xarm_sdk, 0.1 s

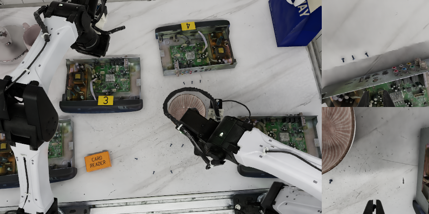R 175 -152 75, 18 -10 -98, -14 -99 8, 4. L 490 167 81, 19 -7 -98, -32 -95 0, 18. Camera 39 -1 833, 32 -2 -95, -7 -100 0
right.set_servo_cartesian([175.4, -152.1, 74.7, 175.5, -11.3, -7.4])
right.set_gripper_position(37)
left.set_servo_cartesian([490.2, 167.2, 81.5, 179.9, -11.9, -18.8])
left.set_gripper_position(165)

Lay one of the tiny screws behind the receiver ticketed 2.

right.set_servo_cartesian([220.1, -213.2, 85.7, 176.5, -7.1, -3.7])
right.set_gripper_position(0)
left.set_servo_cartesian([430.5, 146.6, 89.8, 180.9, -9.4, -32.7])
left.set_gripper_position(172)
